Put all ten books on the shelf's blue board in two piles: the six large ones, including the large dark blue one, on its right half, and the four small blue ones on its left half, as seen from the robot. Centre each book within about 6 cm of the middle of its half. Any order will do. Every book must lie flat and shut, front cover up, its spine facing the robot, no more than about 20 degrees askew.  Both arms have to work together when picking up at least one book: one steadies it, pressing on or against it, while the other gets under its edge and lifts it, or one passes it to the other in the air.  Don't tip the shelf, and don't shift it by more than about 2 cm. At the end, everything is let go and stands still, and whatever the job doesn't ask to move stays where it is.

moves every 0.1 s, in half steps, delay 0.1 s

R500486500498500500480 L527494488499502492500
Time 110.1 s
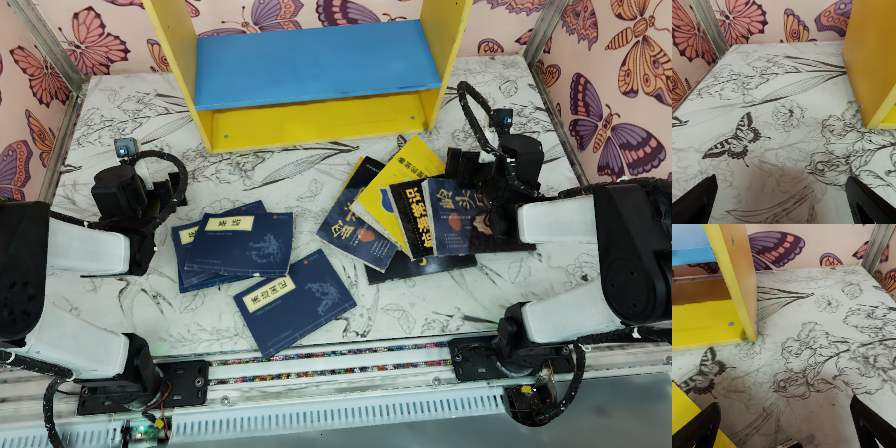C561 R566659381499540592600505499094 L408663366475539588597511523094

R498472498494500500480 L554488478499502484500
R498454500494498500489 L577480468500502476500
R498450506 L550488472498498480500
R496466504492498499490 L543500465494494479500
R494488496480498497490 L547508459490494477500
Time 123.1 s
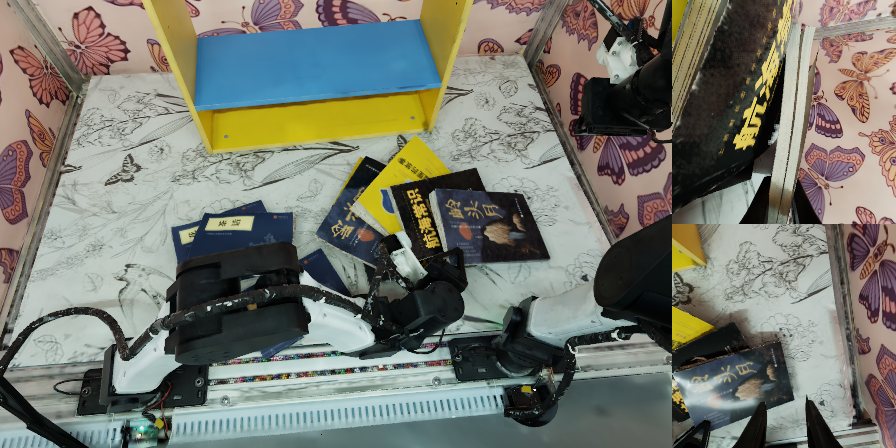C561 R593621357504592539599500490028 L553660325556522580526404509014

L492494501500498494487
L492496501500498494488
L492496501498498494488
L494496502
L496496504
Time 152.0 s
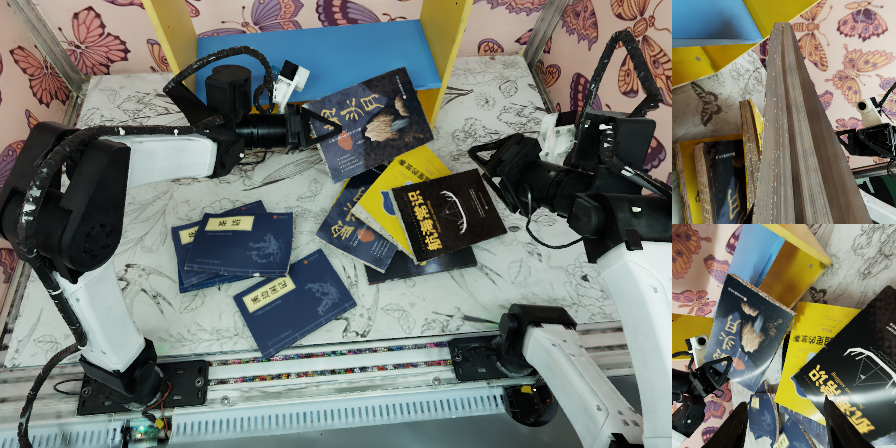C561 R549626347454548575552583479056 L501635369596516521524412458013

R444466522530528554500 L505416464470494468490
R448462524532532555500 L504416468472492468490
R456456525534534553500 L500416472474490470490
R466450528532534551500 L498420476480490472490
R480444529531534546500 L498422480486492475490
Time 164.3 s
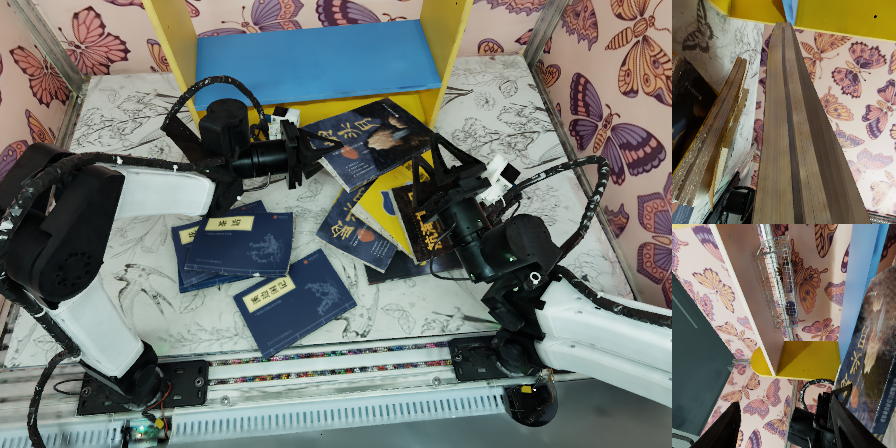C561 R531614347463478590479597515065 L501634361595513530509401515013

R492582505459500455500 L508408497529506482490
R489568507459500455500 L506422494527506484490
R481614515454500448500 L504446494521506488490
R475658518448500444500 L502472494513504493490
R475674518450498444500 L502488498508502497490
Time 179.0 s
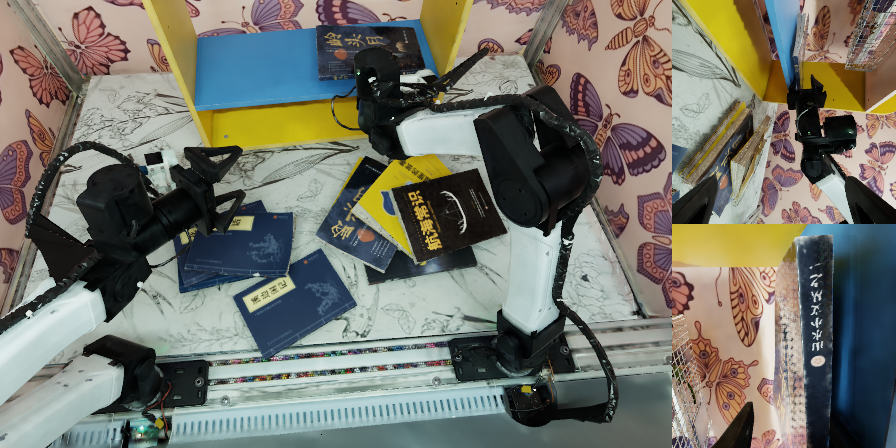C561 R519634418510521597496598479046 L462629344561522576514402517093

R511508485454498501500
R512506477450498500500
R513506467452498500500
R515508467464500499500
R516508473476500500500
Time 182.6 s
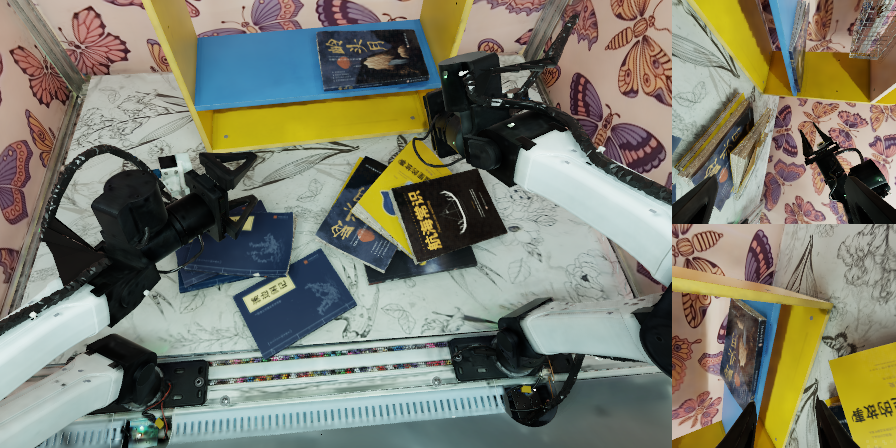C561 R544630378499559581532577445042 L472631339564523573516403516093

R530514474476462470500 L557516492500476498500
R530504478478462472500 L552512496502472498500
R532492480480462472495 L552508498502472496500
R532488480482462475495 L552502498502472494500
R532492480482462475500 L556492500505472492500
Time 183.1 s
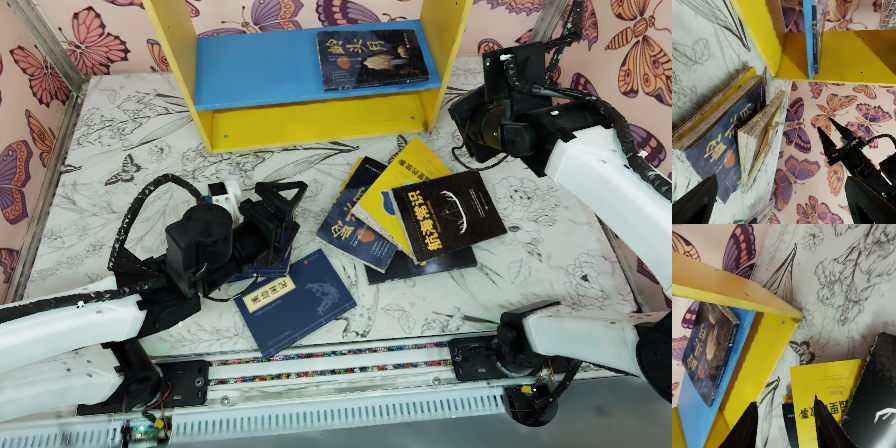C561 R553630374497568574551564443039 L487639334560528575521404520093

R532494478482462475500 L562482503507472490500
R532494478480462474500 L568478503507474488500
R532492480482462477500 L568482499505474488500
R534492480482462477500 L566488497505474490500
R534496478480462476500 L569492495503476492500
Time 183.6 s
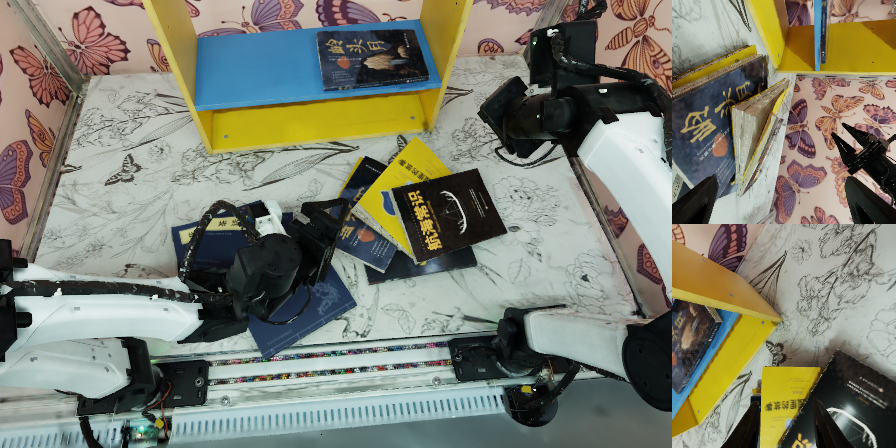C561 R564627370497574567568551447038 L502642329554528580520404520093

R534498480478462476500 L567498493502476494500
R533500482478462476495 L567502493500478494500
R533506482476462478495 L569506489500478496500
R534506480476462478500 L567510489500478498500
R536504481477462480500 L567514487500480500500
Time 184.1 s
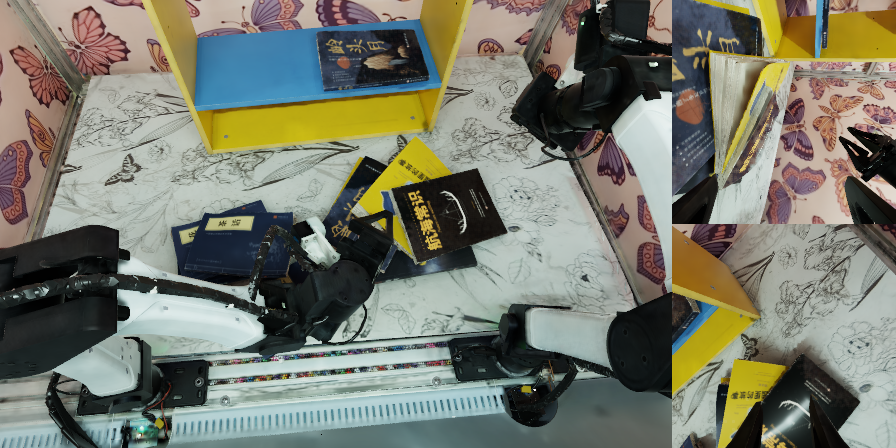C561 R574624365498580560583535456033 L520644325548525584516403520093

R536502481477462480500 L565522485498480504500
R535504483477462480500 L563528485498480506500
R537504483475462480500 L555536488497482508500
R535504483475464480500 L541542493497484510500
R531504484477466484500 L526544498499486512500
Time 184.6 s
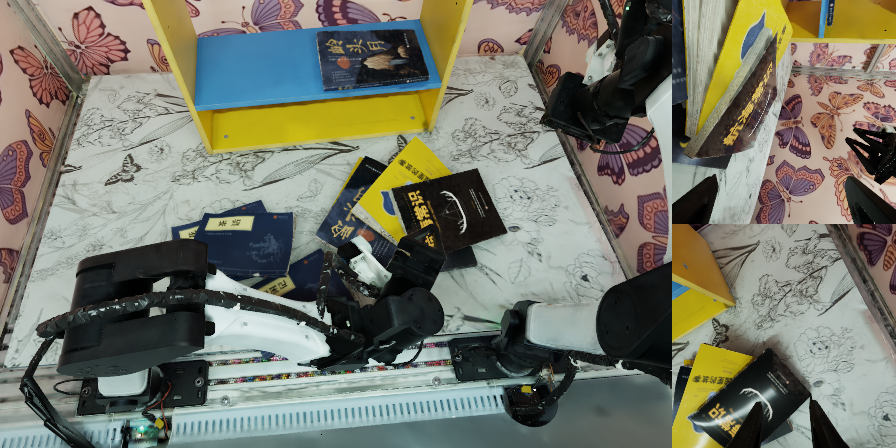C561 R585621361502586551594516469033 L537647320543524587511403521093

R519508487481472489500 L514536501499488510500
R519510489483474491495 L506534504499490510500
R517510493482478493495 L499532508499492508500
R518508497484480493500 L499532510499492508500
R516508499484482495500 L497530510501492508500
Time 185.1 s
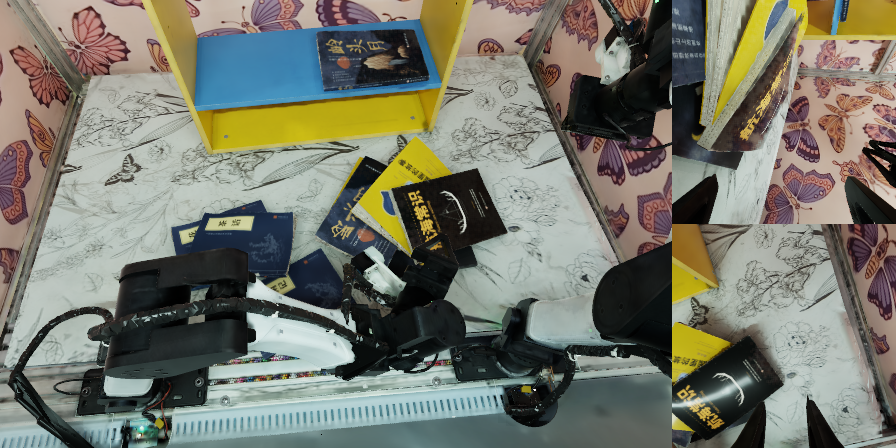C561 R590620358504589546598506480029 L540653320540526588513403523093

R514510497486484495500 L499524510502494506500
R516510497486486495500 L501520508502494504500
R514510499486488495500 L501518510502494504500
R514510501486488495500 L501518508502494504500
R510512503488492497500 L499514508502494504500
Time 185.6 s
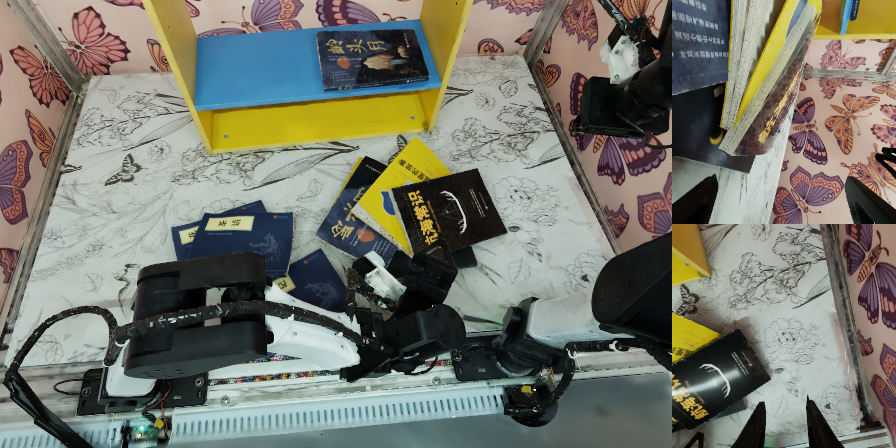C561 R593619356505590543599501487029 L541658320539526588514404523093

R506514502488494499500 L499508508502494504500
R504514504490496501500 L497504508502494504500
R502512506492496503500 L497502508502494504500
R501512508492498503500 L497504508502494504500
R501512508492498503500 L495504508502494504500
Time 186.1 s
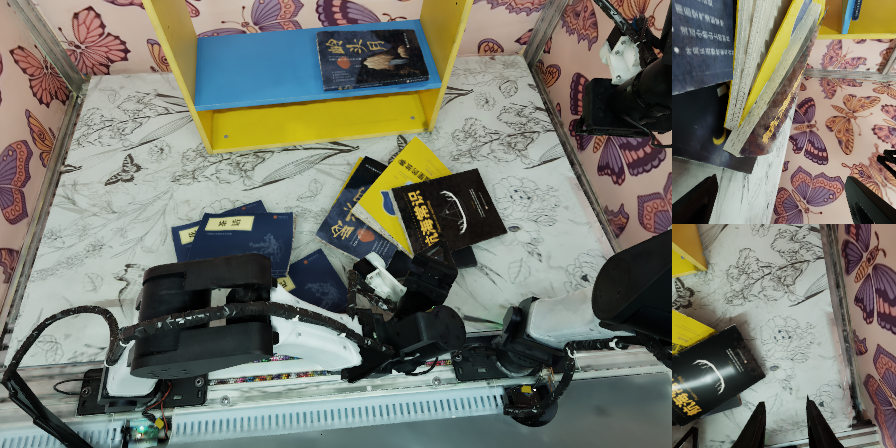C561 R593619356506591542599499489029 L541658320539526588513403522093

R500512506494498504500 L496506504500496504500
R498508502 L494508502500498506500
L496508502
L498506502
L498504500
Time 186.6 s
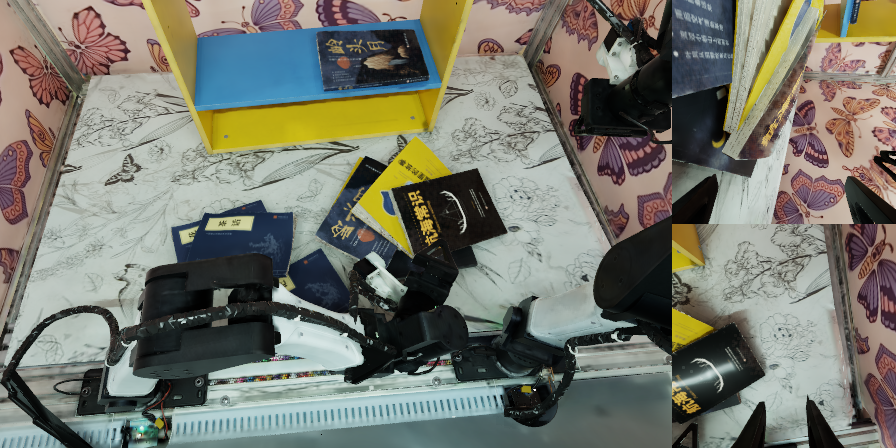C561 R594621357505592539599500489029 L541658320537526589514404522093

hold
hold
hold
hold
L509506519
L517514537
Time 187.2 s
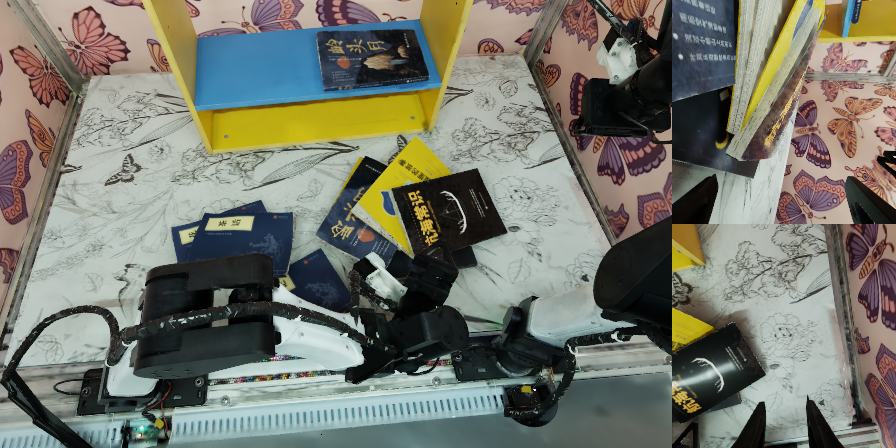C561 R593621357504592539599500489029 L541659320537526589515404522093

L522512552
L526506552
L524496534500506498500
L526494524500508496500
L525498520500508498500
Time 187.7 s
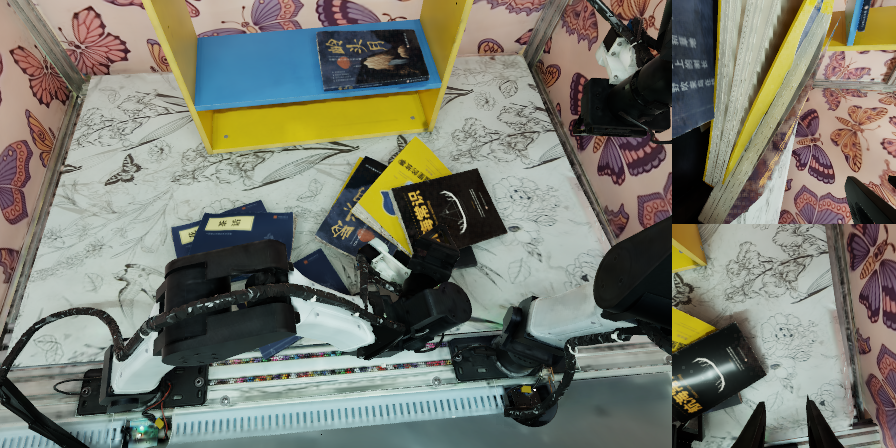C561 R593621357504592539599500490029 L543661330534527590515404523093

L524498522500508498500
L522496522500506498500
L519494515500506498500
L514494505502506496480
L510492497504508496480
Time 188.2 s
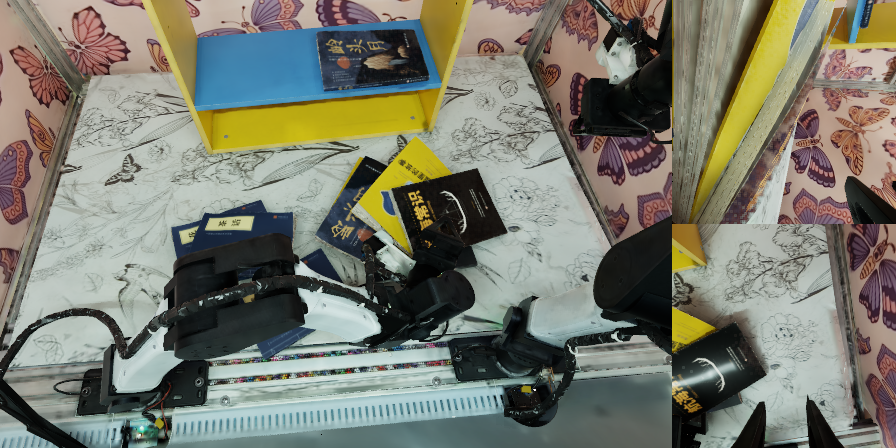C561 R593621357504592539599500490029 L545661333534527590515404523089

L507492492506506494469
L505492490509506493478
L503490490509506493468
L501486490511504491479
L501484492509504491460
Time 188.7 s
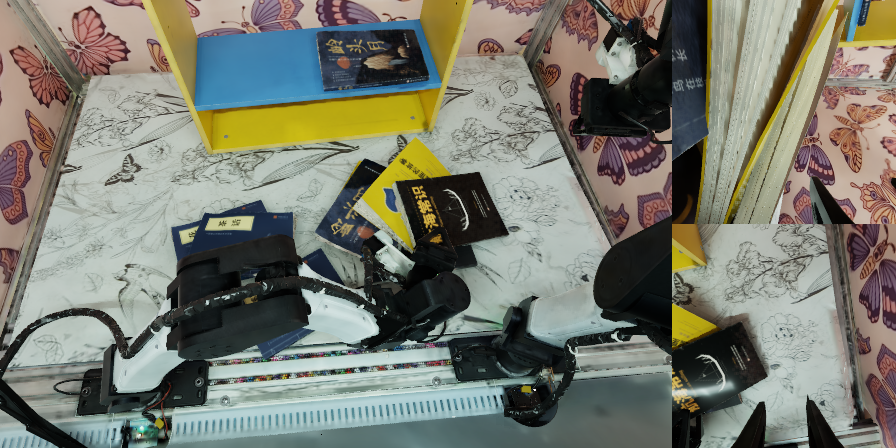C561 R593621357504592539599500490029 L545662333535524590515403520038

L502484494507502492468
L502486494505502492482
L501506492500506502486
L501506492500506502486
L503506492500506502487
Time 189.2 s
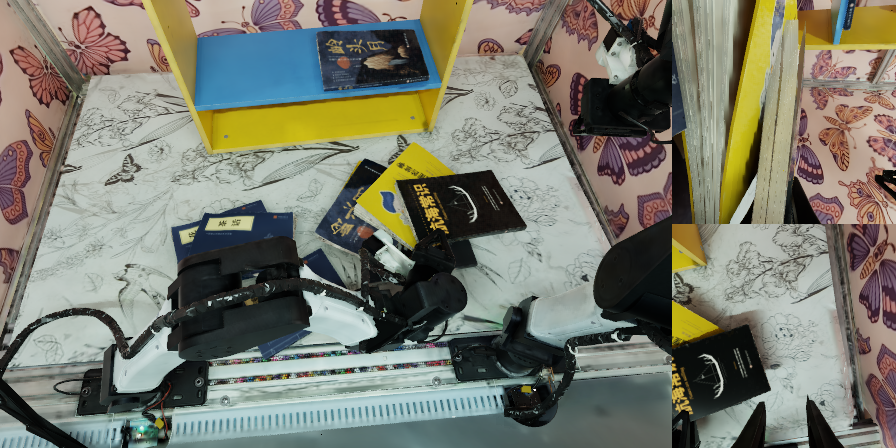C561 R593621357504592539599500490029 L545659333535519592511402516014

L503506492
L503506492
L502504494
L502504494
L502504494
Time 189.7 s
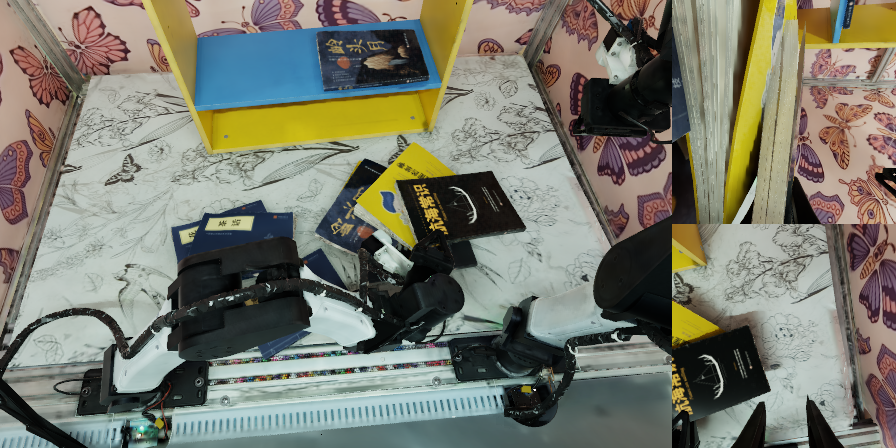C561 R593621357504592539599500490029 L545659333536519591511402515014

L502504496
L502504496
L502504496
L502504496
L502504496
L502502496
L502504496
L502504498
L500502498
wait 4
L500464498502500498490
L500424500506500494490
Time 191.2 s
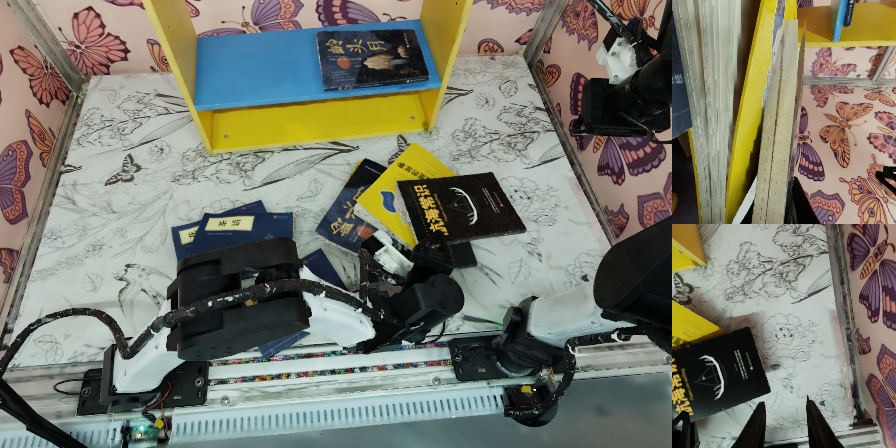C561 R593621357504592539599500490029 L545659332537519591512402516014

L491394507509500493490
L480366521513500485490
L459364543515498481490
L444364558518500475490
L434374573518498475490
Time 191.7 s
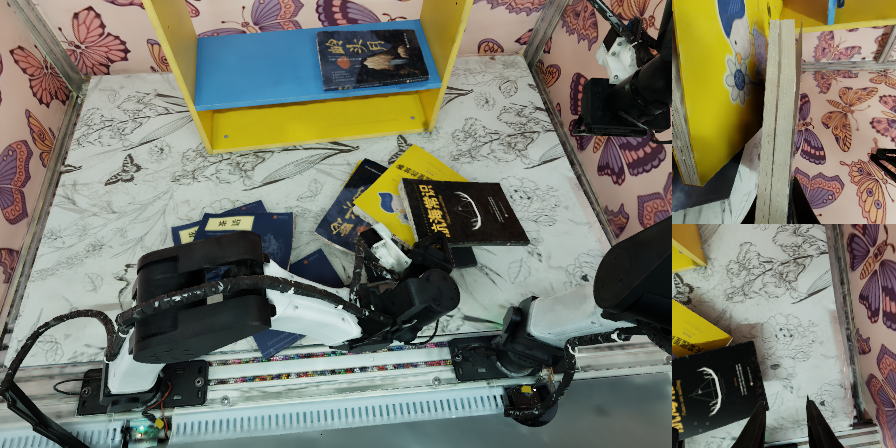C561 R593621357504592539599500490029 L542652329545524586520403517014

L432378581520498471490
L436374579520502467490
L436372575523504466490
L453376563523502466490
L455372561525502466490
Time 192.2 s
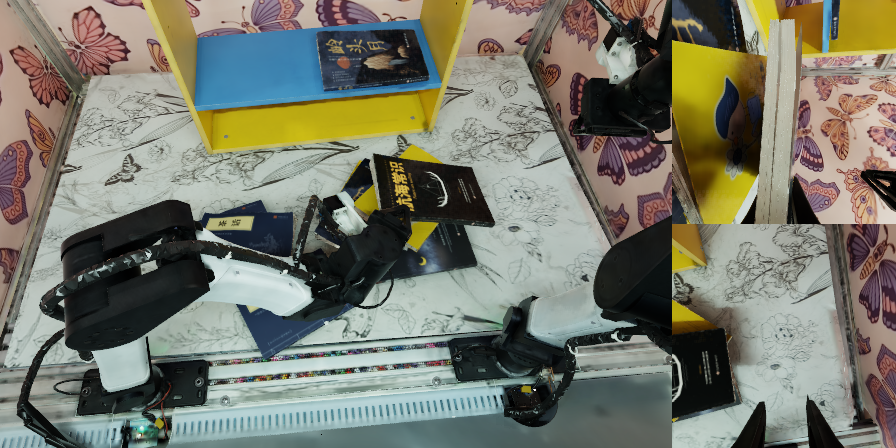C561 R593621357504592539599500490029 L527649340549527583522404518014

L453364563527506464490
L466366556529502462490
L459362561531500462490
L472364552531500462490
L466362552531502464490
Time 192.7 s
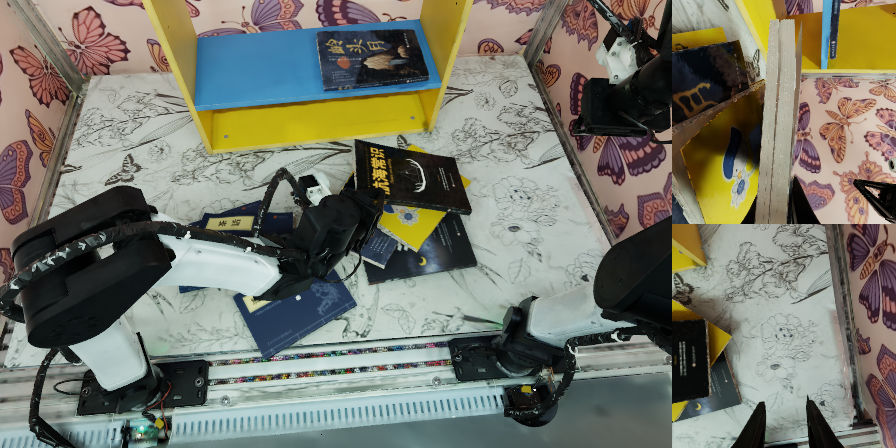C561 R593621357504592539599500490029 L518647346556529578522404520014

L476360548533496464490
L474360550535496464490
L474368548535496466490
L470370550534496468490
L470366552535494466490
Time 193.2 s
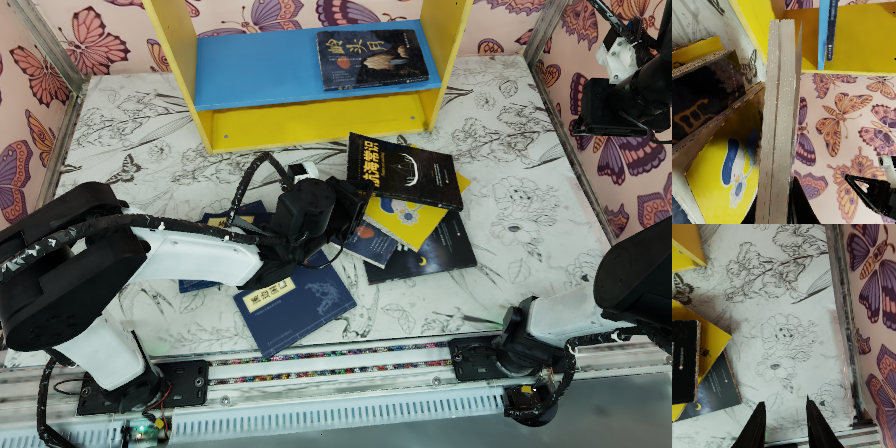C561 R593621357504592539599500490029 L513645350560529574520404520014

L476362546537494467490
L479364543536494469490
L479368541536492471490
L479370543536492471490
L477372544536490471490
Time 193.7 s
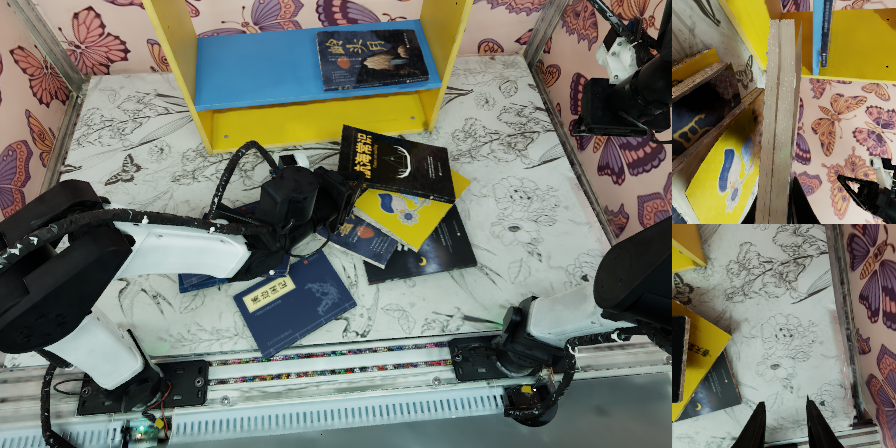C561 R593621357504592539599500490029 L510642352563527573518404520014

L479376543536490473490
L483378539536490473490
L487378535536488473490
L487378535536488473490
L487378535538488473490
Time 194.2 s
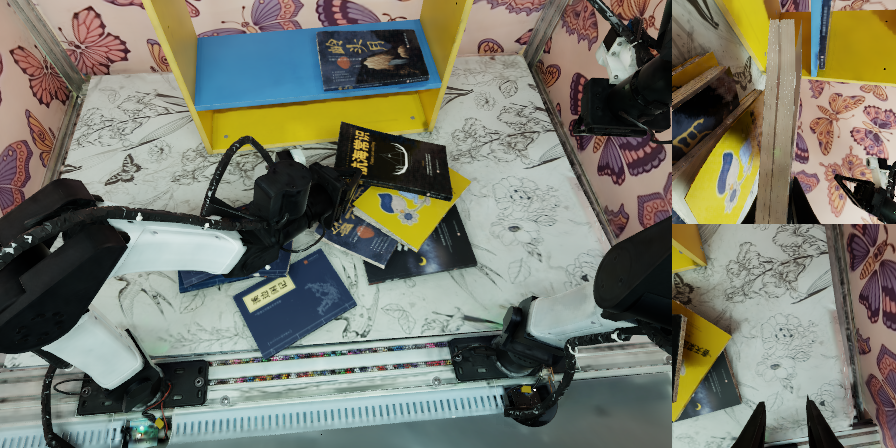C561 R593621357504592539599500490029 L509642353564527572517404520014

L487378535538486473490
L489382533536488475490
L494392528532490474490
L500408522528492476490
L505422516522496478490
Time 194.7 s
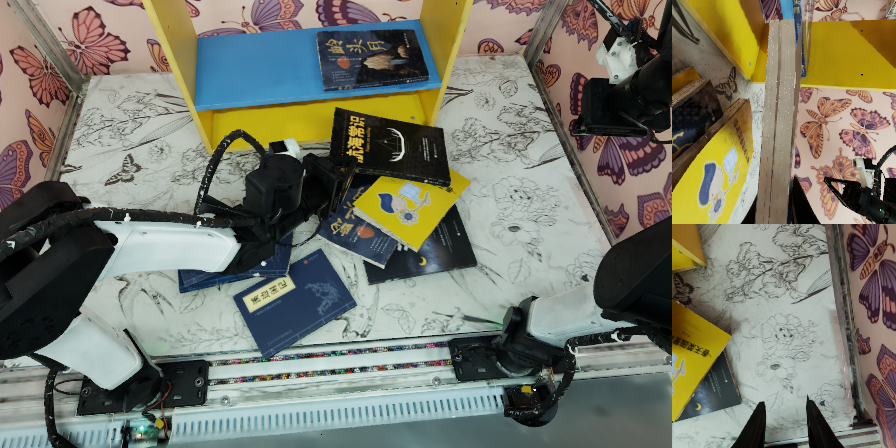C561 R593621357504592539599500490029 L507636356562520576515402514014

L505438510517498481490
L506454504513500485490
L504468502509500489490
L502478500507500492490
L502488500504500494490
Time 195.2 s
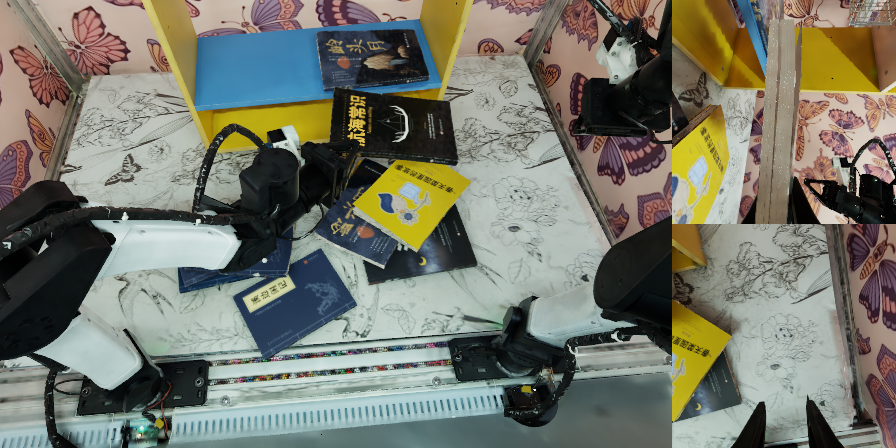C561 R593621357504592539599500490029 L507628358562509578507400506014

L502496500
hold
L502506498
L502510498
L502510498
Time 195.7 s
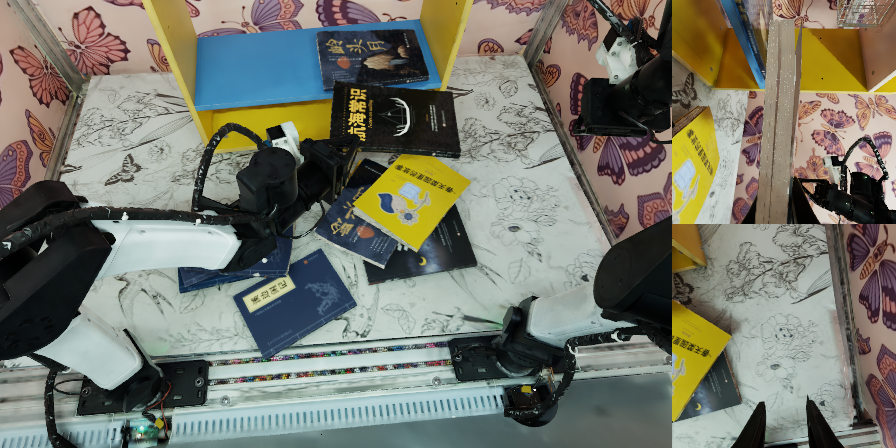C561 R593621357504592539599500490029 L507626358562505578504400504014

L502510498
L502510498
L500510500
L500510500
L500510500
R484514497501504514506 L497510512496486504490
R466526493504508530506 L490510525494472504490
R453540488505510544510 L485510545494464504490
R443542484506514551507 L484510557494464504490
R439534485510514553511 L478512575496472504490
R437528489514512553508 L478516585496482504490
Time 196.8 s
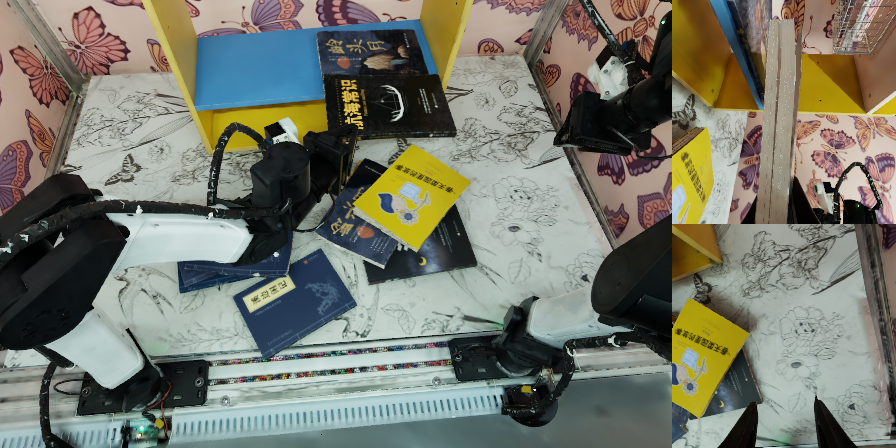C561 R587628355487591540596521483044 L507625365548506587504400504014

R450518494513510541500 L481516569494492504490
R450516496511510541507 L483516571494496506490
R448518496511510543507 L493512570496502504490
R454518495509508539500 L502512558496506504490
R452520492509508541507 L501516564496506504490
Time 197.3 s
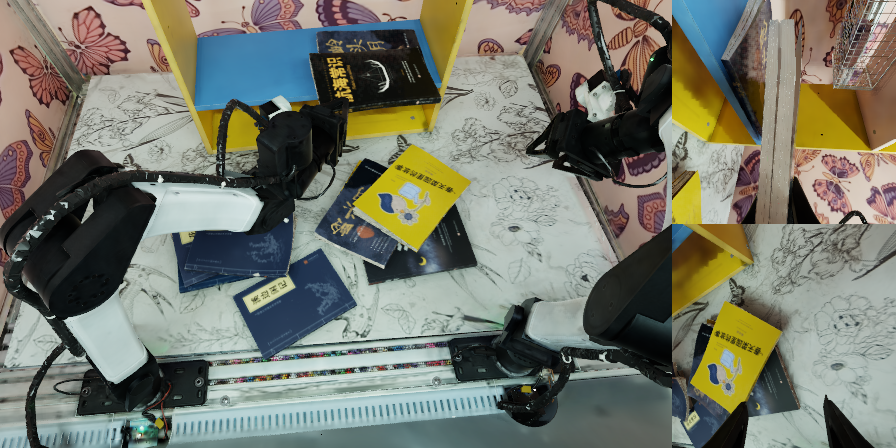C561 R580633353471585545588542479054 L503626380541506591503400505014

R450518494511510543507 L505516569494508506490
R454516493509508539500 L510512559496508504490
R452516492511508541507 L507512565496508506490
R452516496513508543507 L509514569496508506490
R454516493509508541500 L511514563496506506490
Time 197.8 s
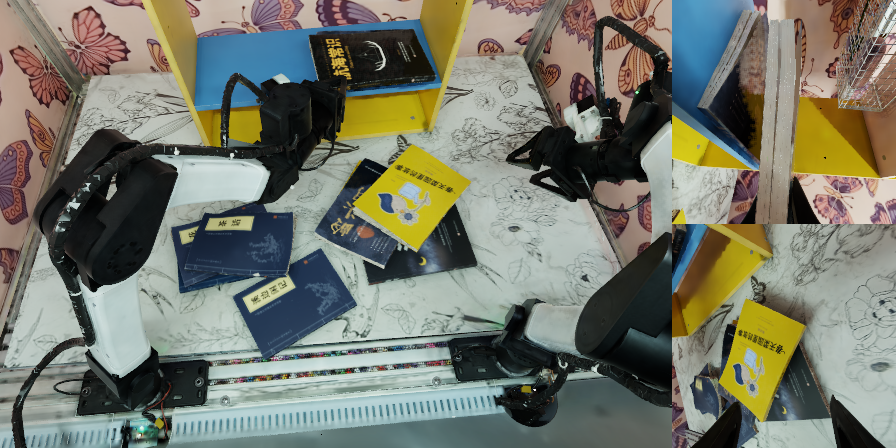C561 R573638352457575550576560475065 L502626394542506591503400505014

R452514494511508543508 L507516567494506506490
R452512496513510545508 L507518569493506508490
R456510495511508539500 L507516561494506506490
R454512495511508543507 L504530554487506509490
R450514496512510549507 L501546546481506513490
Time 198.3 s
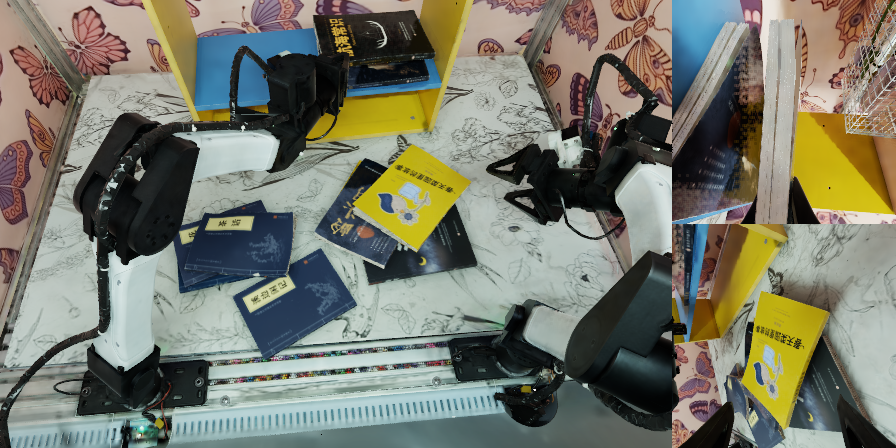C561 R565644350444561556557577473078 L503627409542507591503400506014

R442524492512510555510 L504548532481506513514
R440520492514510557507 L503552516481506513512
R446518500516508551509 L502538502481506511526
R450520504517506545506 L500536496479506512516
R467504510516502533500 L498540494479504512508
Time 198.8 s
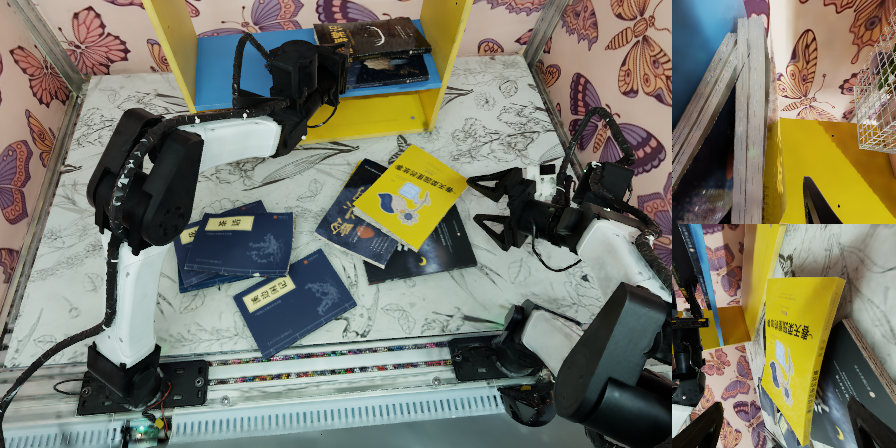C561 R556653347435544563532590470091 L504628414543511590505401510037

R479504514514500521500 L497538490477504514506
R487504517515498511500 L493532487477504514506
R483518509511496509500 L493526485477504514500
R484522501508496507500 L491524483477502514500
R486516501510496505500 L491522483477502512500
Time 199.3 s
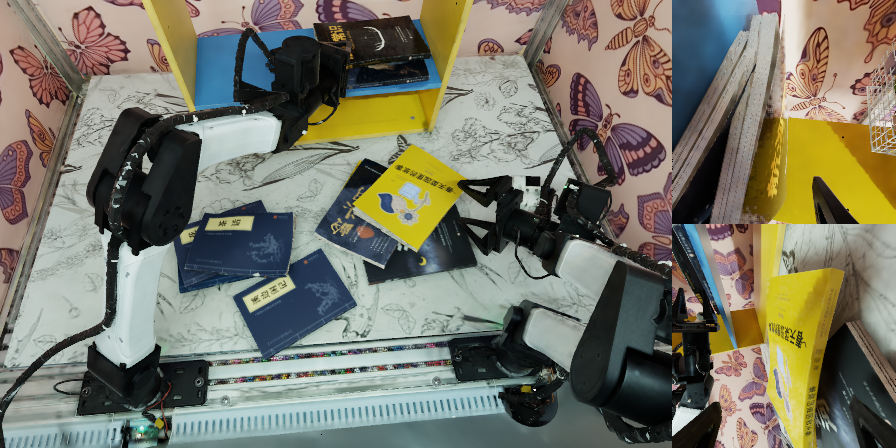C561 R553658349433535565520594471093 L504630414543517589508402515046

R488502501512496501500 L488520479469502518500
R490498497510496501500 L486520473460502521500
R490496495508496501500 L484518473462502521500
R491498491 L482516467464502519500
R491502489 L481524462465502517500
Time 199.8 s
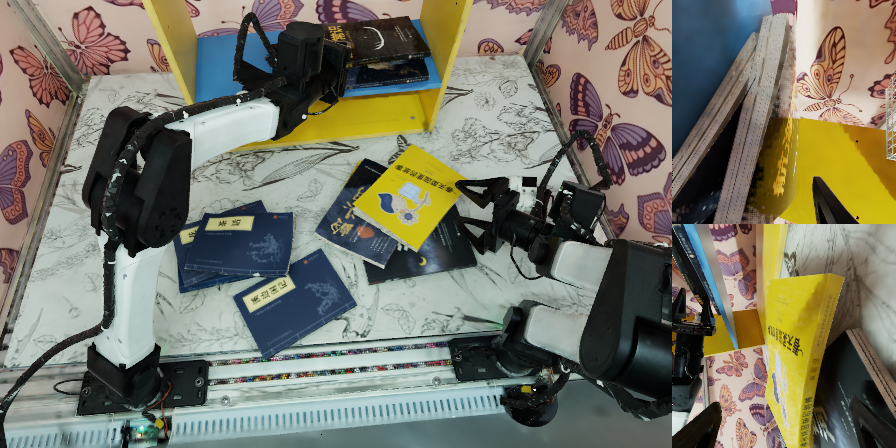C561 R553659351433532567520595475093 L504629413541531586515405527047

R489504489 L481526464467502516500
R491502491 L484524469473502514500
R492498493 L486518473479502510500
R496496498 L488514475483502509500
L488508477485504507500
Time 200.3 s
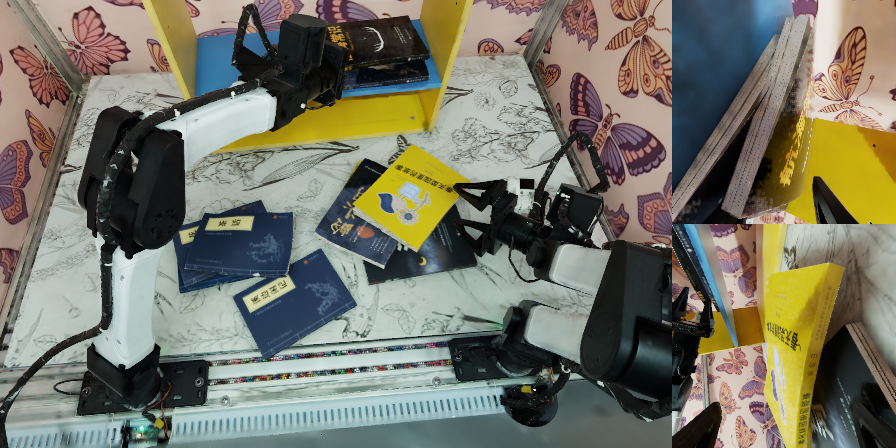C561 R552659350432531566520595475093 L503632412539540583519408535047

L490508477485504507500
L489508481488502505500
L491512487490500505500
L492514493494500504500
L494516498494500504500
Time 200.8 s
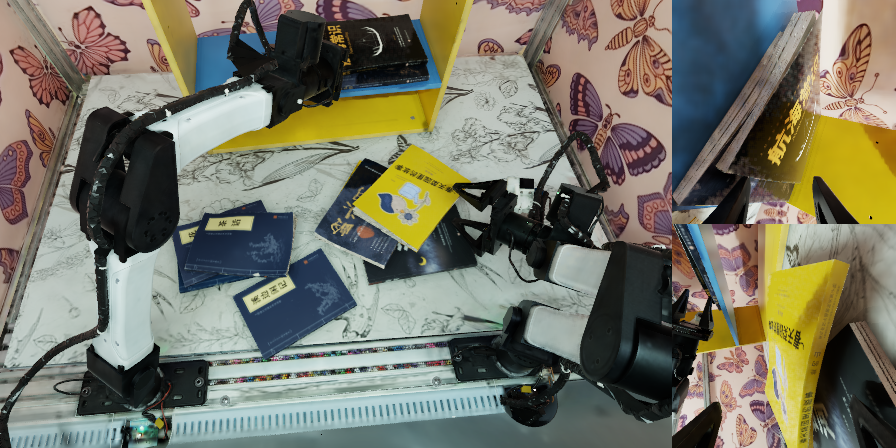C561 R552659350431531566520595476093 L502631409540543581521410538047

L496516498
L496516500
L500510500
L502508502
L502506502
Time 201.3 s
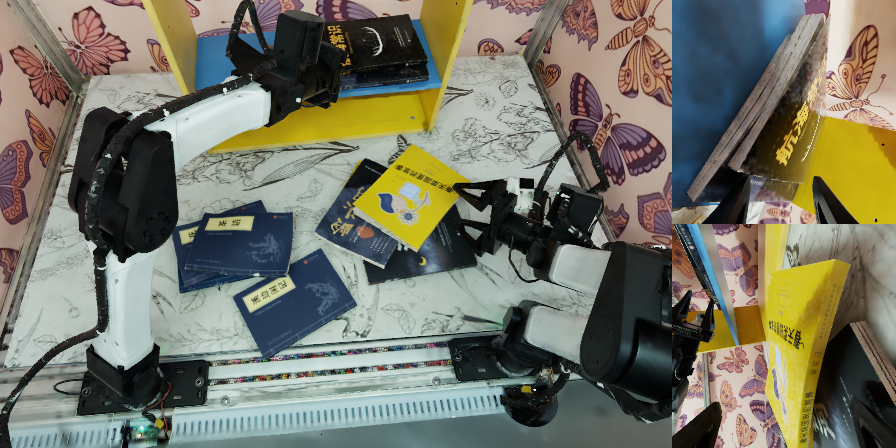C561 R552659350431531566520595476093 L501632409539546580522411540047

L502506502
L502506502
L502506502
L500508502
L500510500
L500510500
L500510500
R489508511 L491510481502500500500
R476514522 L481510462
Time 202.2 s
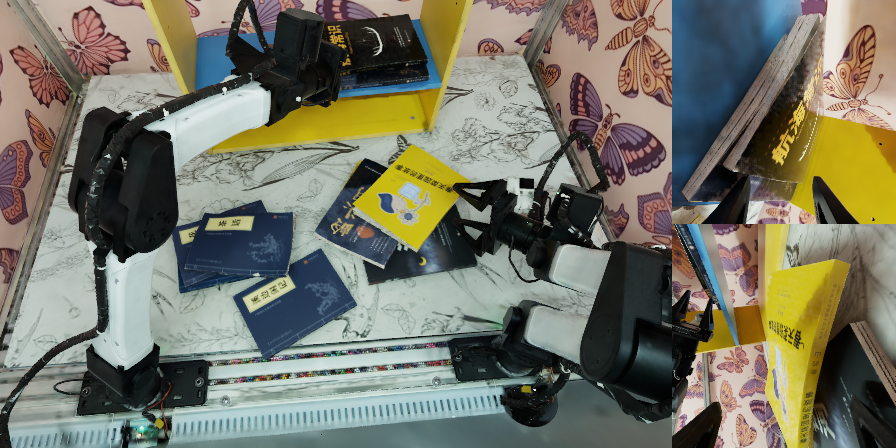C561 R551659350431530566519595476093 L501631409539545580522411540047

R470516532 L472506444504500498500
R475508544502508498500 L467504433502500498500
R482496553506512494500 L472516442
R482492557508514495500 L481524454
R498490548508516497480 L481508452508500497500
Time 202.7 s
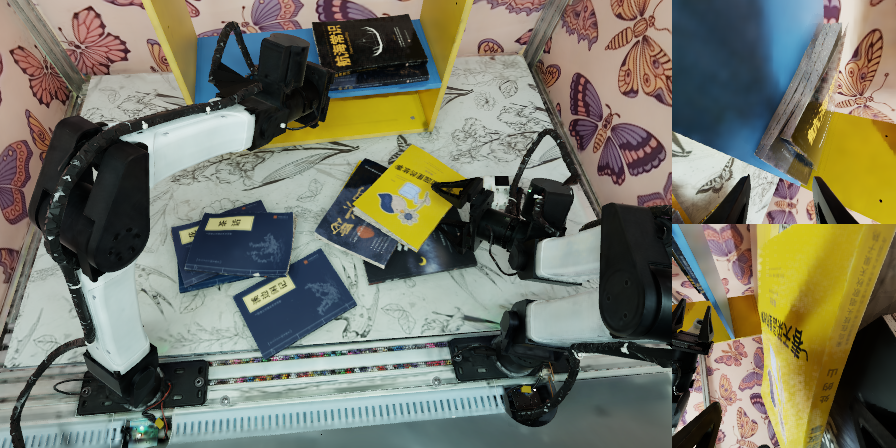C561 R542662352427531560519595474093 L496636399539546580522411541046

R513488537510516501480 L476490442510500495500
R522484528512514501468 L479466426510500495500
R521486520512512501479 L488446421513500493500
R519490511510510501489 L496446425513498493500
R517490509510508503479 L486464423510498495509
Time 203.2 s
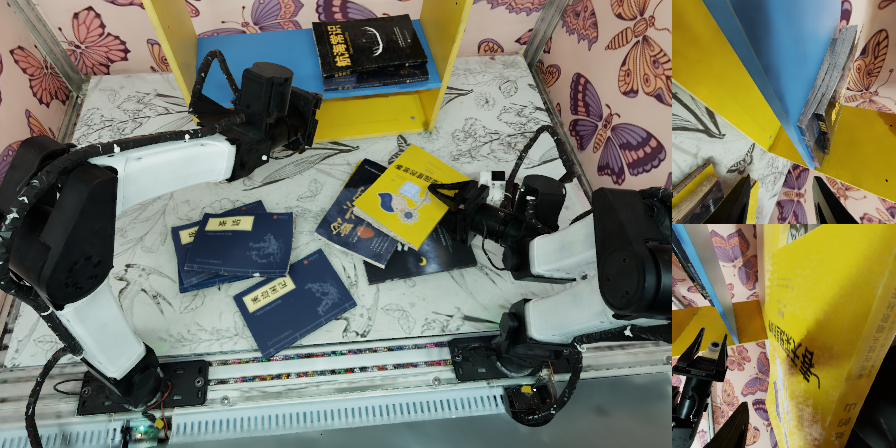C561 R541661355428529563517595476053 L491637386540545580522411540046

R517488509512506503479 L471482428506496496509
R515486509512504503489 L463490433504494498500
R511484509512502501500 L475488458504494498500
R507484509510502501467 L479488464506494498510
R506488506508502501467 L476496468504496498510
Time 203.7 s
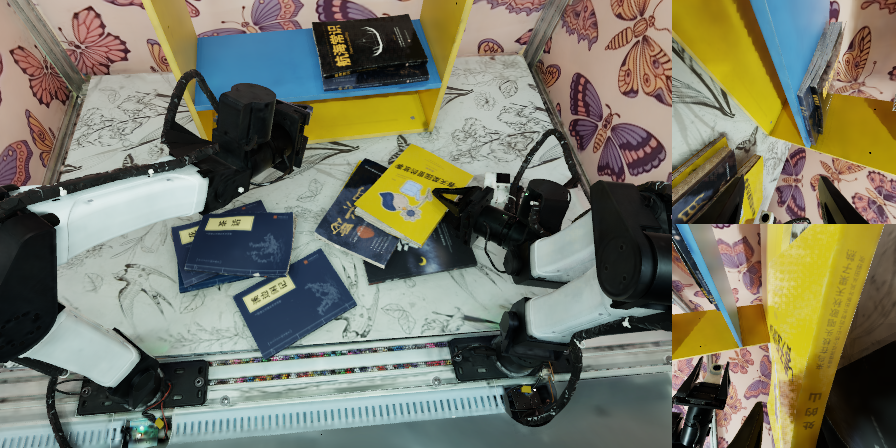C561 R543661355429527565515596477023 L486633374541543581521410537057

R506488506508502501487 L471502464502496500505
R508492507506502500487 L474496470
R505492508506502500487 L480494474
R504492506506502498490 L482500479
R502490506506500498490 L484504479
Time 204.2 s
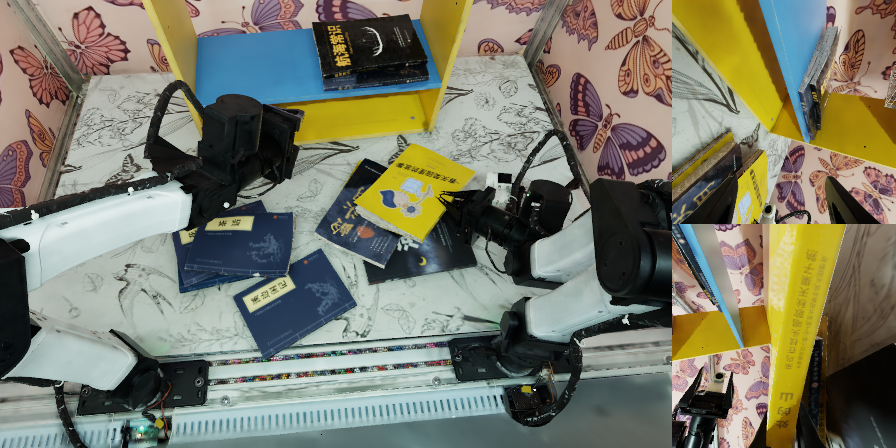C561 R544661355430526566514596478013 L483632369541541581520409536065

R502492504 L482506479
R502492504 L482506479
R502492504 L483506481500496500500
R500494502 L487506485
R500494504 L489510489
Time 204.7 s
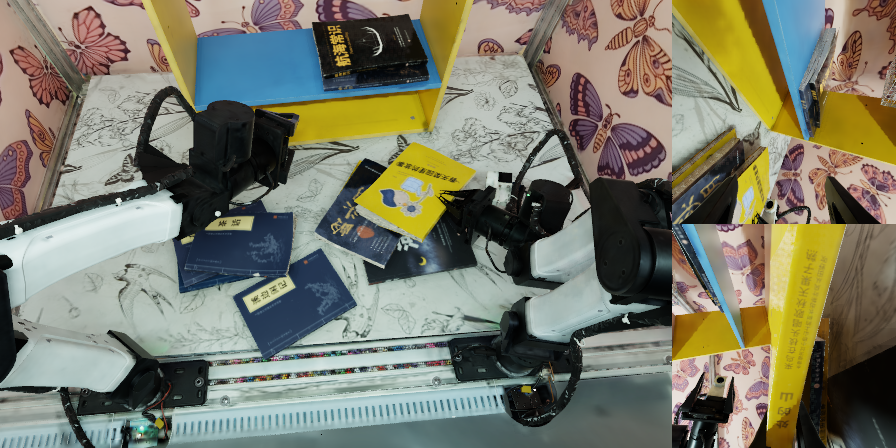C561 R544660355430525567514597479013 L481631366541541582519409536065

R500496502 L491510491
R500496502 L492510493
R500496502 L492508493
L492508493
L492504493
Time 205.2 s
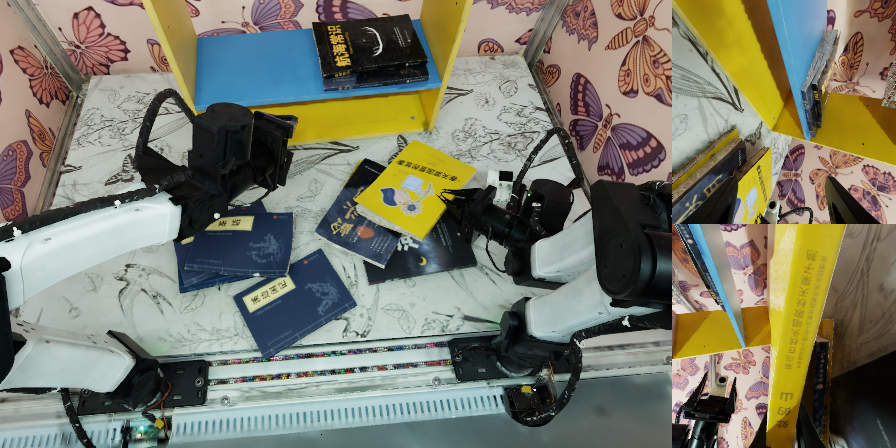C561 R544660356430524567515597480013 L480632365540541582519409537065

L496500498
hold
hold
hold
hold
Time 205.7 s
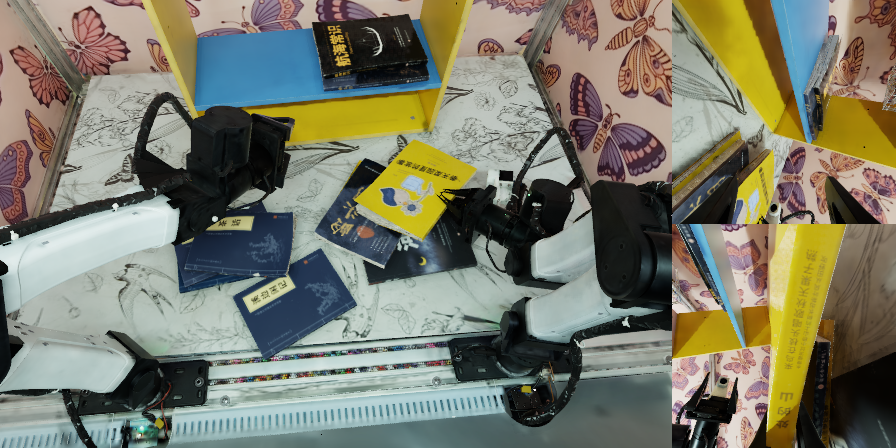C561 R544659356430524567515597480013 L479632365539541582519409537065

R500472502502500504490 L500500500518516531500
R500442502506500506490 L500500500531530563500
R500434500507500509490 L502500500535534569500
R498430498503502510490 L502496500544542588500
R494440496495504514490 L502496500553550602500
R494462496489504513490 L502496502544542586500
